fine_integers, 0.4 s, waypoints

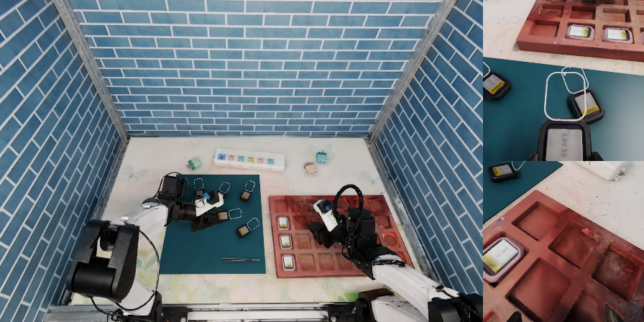R 279 -207 76, 70 45 -55, 59 -81 9, 57. L 289 124 95, 16 -83 -53, -98 -18 -1, 37. Camera -121 65 881, 64 -2 -77, -1 -100 2
27902,-20714,7633,-24463,-8609,-13529,5696,28946,12429,9530,17733,-14924,9914,3655

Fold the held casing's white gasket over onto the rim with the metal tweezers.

24634,-15432,7862,-22621,-11542,-12014,5089,28467,11612,10496,15928,-15848,9093,2947
